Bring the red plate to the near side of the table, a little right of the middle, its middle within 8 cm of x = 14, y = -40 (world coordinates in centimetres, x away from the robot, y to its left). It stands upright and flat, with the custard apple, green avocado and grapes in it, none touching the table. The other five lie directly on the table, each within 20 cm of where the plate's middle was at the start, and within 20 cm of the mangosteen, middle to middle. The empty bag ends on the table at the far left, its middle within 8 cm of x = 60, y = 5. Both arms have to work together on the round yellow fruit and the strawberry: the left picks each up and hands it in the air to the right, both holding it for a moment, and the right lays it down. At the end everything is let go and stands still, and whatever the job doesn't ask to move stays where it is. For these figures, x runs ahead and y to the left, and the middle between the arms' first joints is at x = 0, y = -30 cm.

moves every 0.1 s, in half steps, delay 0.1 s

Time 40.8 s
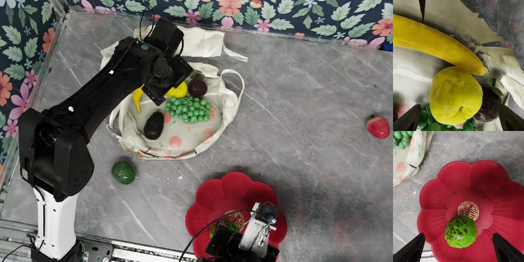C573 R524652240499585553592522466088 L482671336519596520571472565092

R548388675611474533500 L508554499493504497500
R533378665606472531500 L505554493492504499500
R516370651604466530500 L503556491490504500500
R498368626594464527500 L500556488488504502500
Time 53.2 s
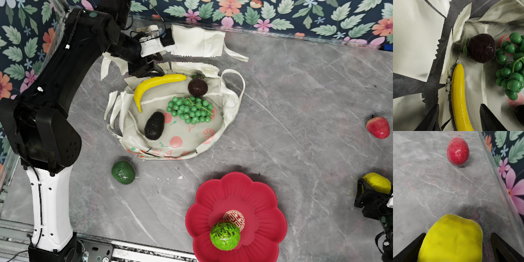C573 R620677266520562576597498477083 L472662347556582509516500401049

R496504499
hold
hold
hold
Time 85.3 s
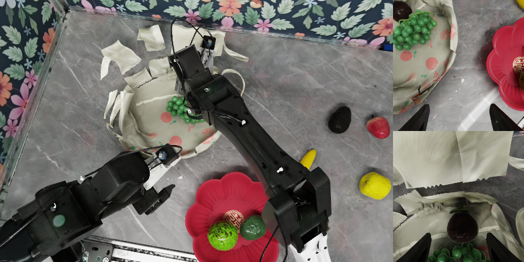C573 R498665338497578562598516486073 L479648268544583535562501422072

R493588509493498497500
R493550509
R493538505
R496540501
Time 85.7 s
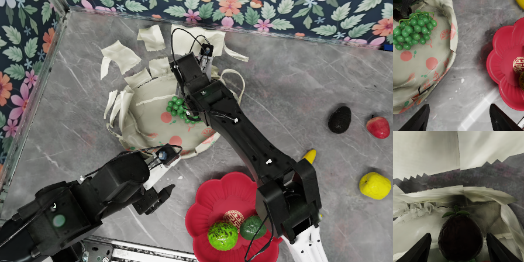C573 R498673340497579561598515485073 L479648268544583535562501422072

R498542498495498497500
R498544498495498497500
R498544498493498495500
R499542496493498495460
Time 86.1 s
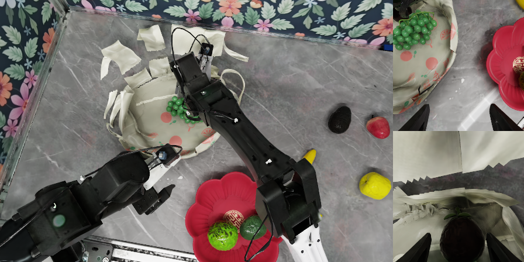C573 R498674341497579562598515485073 L479648268544583535562501422072

R499532496493498497460
R501512494496498499460
R501512494496498499460
R501512494496498499460
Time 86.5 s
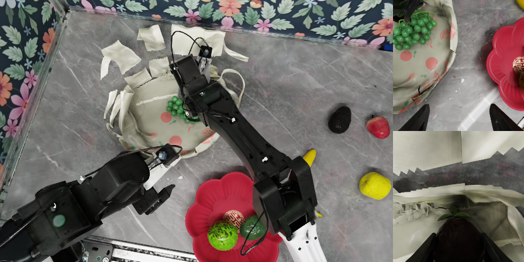C573 R498677341497579561598514485059 L479648268544583535562501422072

R501512494496498499460
R501512494
R501512494
R501512494
R501510494
R503510495
R503510495
R503510495
R503510495
R503510495
R503510495
R501510496
R501510496
R502508498
R504490499 L501500518498506500500
R508474499 L503502534498514500500
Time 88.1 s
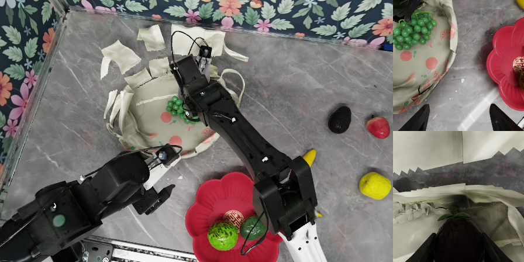C573 R498677341497579561598514486059 L479648269544583535562501422072

R516426501 L508502578499534504505
R525380504 L520496612501554506505
R552338508 L529484643503574504507
R575308510512502500490 L534484648505588503505
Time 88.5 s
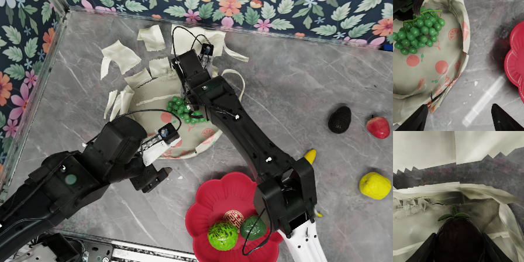C573 R500673339498584555598511486059 L477651282542587527554500416077

R606306501512502500490 L531488643503596504507
R621284495516502501490 L527494631501598504500
R625260496525500504490 L521504606497592505505
R626262492527500504490 L513512583493586505500
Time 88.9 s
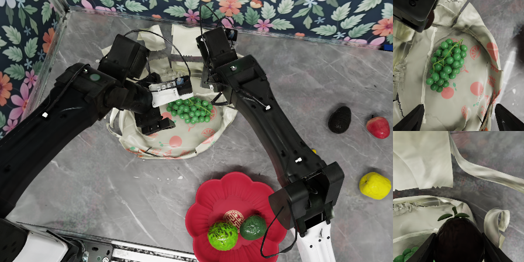C573 R517659339502587549598507484059 L481650312546588512519504402085

R632302479524498500490 L510532535490564504500
R641342467520496499490 L507550503488544502500
R646388452520496497490 L502550473486526502500
R648412452524496498490 L507538479488514500500
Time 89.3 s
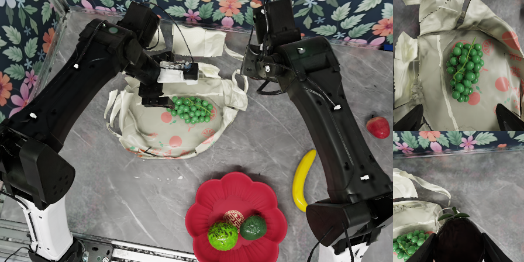C573 R541642334504587548598506482059 L483654323544590499490504401087

R640430453530494497490 L508524487491508497500
R632436465536494498490 L506522489491506497500
R622448466540492496490 L506522489489504498500
R618458465542492495490 L507520491491504497500
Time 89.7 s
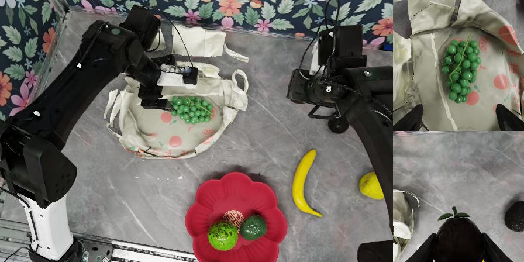C573 R564646321505591542598503480059 L483656322544590497487503401087

R611468460541492493490 L507520491489502498500
R607472458543492491490 L505518491489502498500
R602478455542490487490 L505516491491502497500
R598482452542490485490 L503506493495502497500
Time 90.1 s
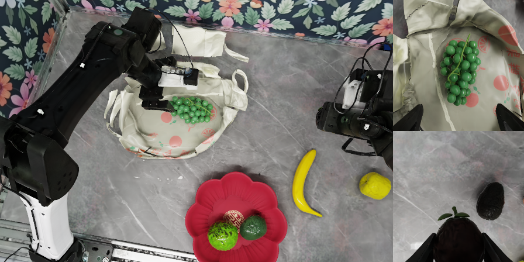C573 R587659304505591541598504479059 L483658322544590495486501401087

R592486455542490483490 L503496495
R588488455542490481490 L501496496
R568492481540490481490
R553498504540490481490
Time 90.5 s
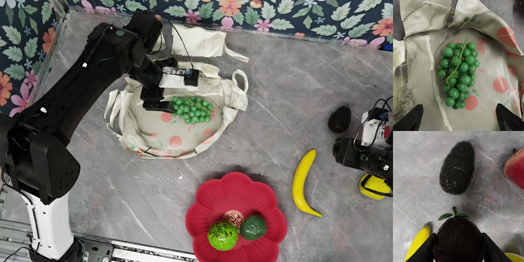C573 R601671287505591542598504478059 L484659322545589493485500401087

R534494533540490481490
R522494547538490482490 L498496500
R518490548530494483490 L498494502
R516494536522496486490 L500494502
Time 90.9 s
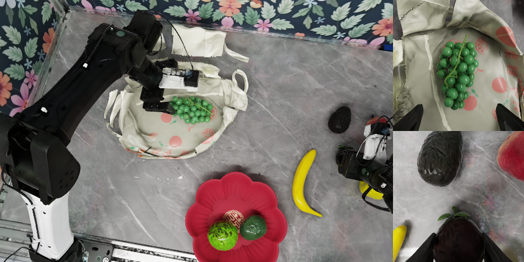C573 R605677285506586550598503482059 L484659321545589493485499401087

R514492524515500490490 L500494500
R510492515511500490490 L500494502
R507492507507502491490 L500494502
R507492505507502493490 L500494500
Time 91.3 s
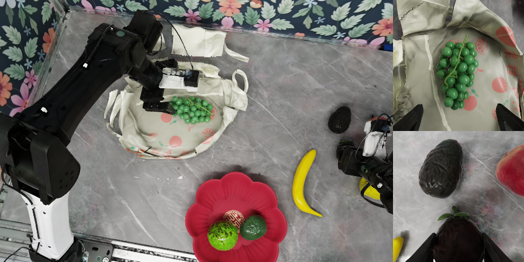C573 R606677288507583555599502484059 L484659321545589493485499401087

R507492503505502493523 L500494502
R507492503505502493523 L500494502
R507494503505502493520 L500494502
R509480509509502491500 L500494502
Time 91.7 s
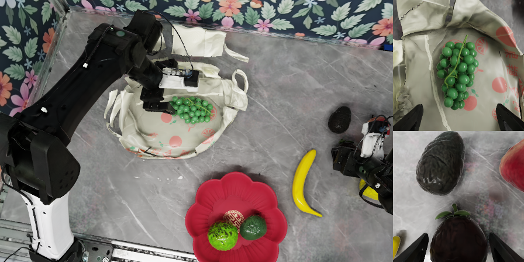C573 R605679288507584554599502484080 L484659321545589493485499401087

R508478509509504492500 L500494502
R505478507507502495500 L500494502
R505478507505502495500 L500496502
R503478508506502497500 L500496502
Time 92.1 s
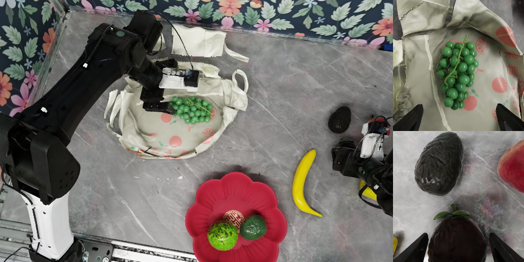C573 R606679288509583555599500484080 L484659321545589493485499401087

R504480510506502497500 L500496502
R502484510506500499500 L500496500
R501490508 L498496500
R501494508
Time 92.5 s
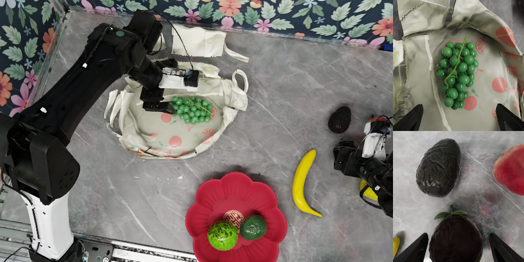C573 R606677288510582556599500483080 L484659321545589493485500401087

R501494508
R503494506
R503494506
R503494506
R503494506
R503494506
R501494506
R501496506
R501496504
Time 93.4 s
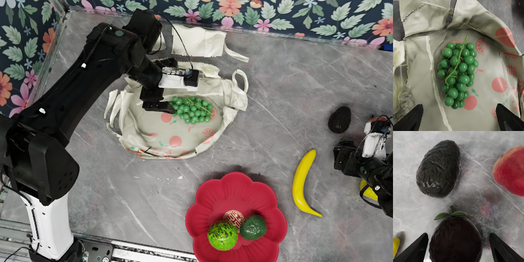C573 R606677288510582556599499483080 L484658321546589493485500401087

R501496504
hold
hold
hold
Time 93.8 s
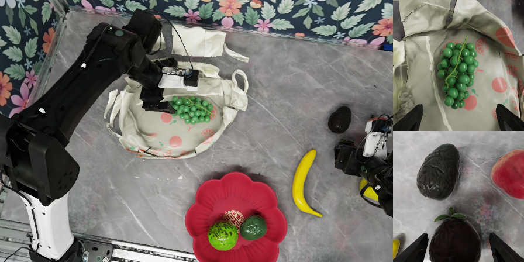C573 R607676289511581557599499483080 L484658321546589493485500401087

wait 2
R497488494 L504508501497504494500
R497472492 L509512503496508488500
R495434481 L519532503495514481500
R493404471 L527552506492518473500
R493394467 L531584503490514477500
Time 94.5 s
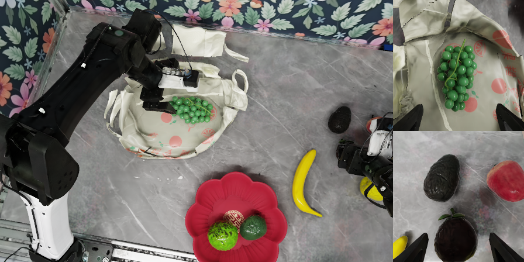C573 R606669289511580559599499483080 L485658321549587492481501402087

R490402465492498503500 L533610501491510483500
R490436465487500506500 L530610497492506491500
R490460465483500507500 L531594503497504492500
R489484469481500509500 L529570505501502492500
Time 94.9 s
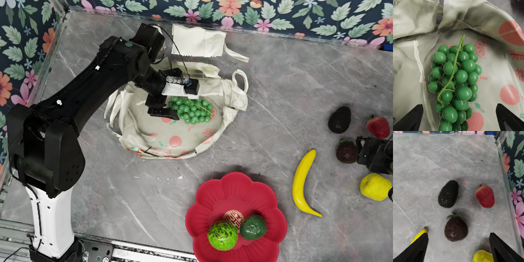C573 R606649288513577563599497483080 L487670321553584487478499403087

R492494473485500506500 L527556502499502492500
R495504479489500506500 L520542499497502494500
R497510480490500504500 L516532499495500495500
R500508486492500503500 L514532496493500495500
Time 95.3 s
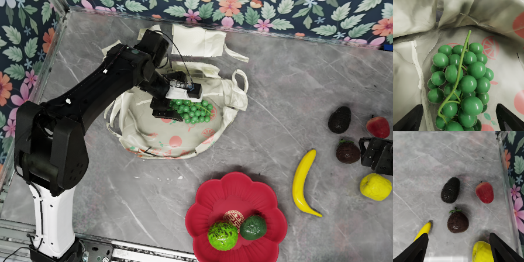C573 R605646286511580559599499483080 L489674322554583489476502403087

R500506490 L511532494491500497500
R503504491 L511532492489500498500
R503504493 L511532490489500498500
R501504494 L509528492491500497460
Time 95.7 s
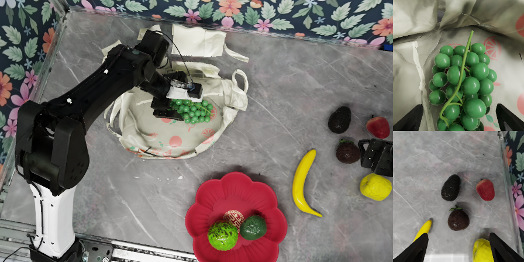C573 R605647285510581558599499483080 L490676322555583488477502403087

R499504496 L506514497495500497460
R500504498 L504502499500500498460
L500502500500500500460
L500500500500500500460
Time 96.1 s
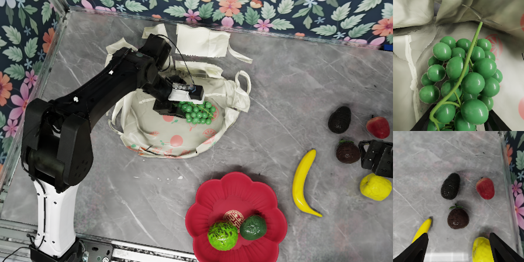C573 R605647284510581557599499483080 L491678321556582486477499403055

L500500500500500500460
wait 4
L501486496
L501470492
L505424483
L508380476
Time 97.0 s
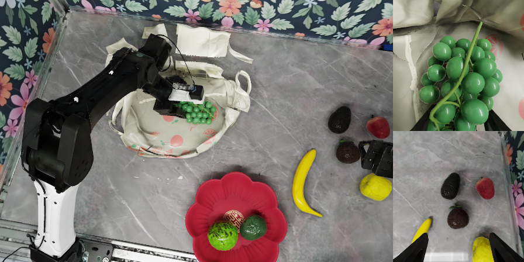C573 R605647284510581557599499483080 L491678321555582486477499403055

L522344450504496497490
L535318429510492496490
L547340391510486496490
L553384366504480499490
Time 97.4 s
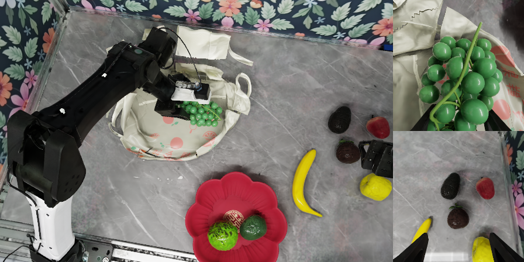C573 R605647284510581557599499483080 L495662312556581486477498403055

L554440358500474502490
L558466371504468501490
L562474385510464498490
L568470394514462496490
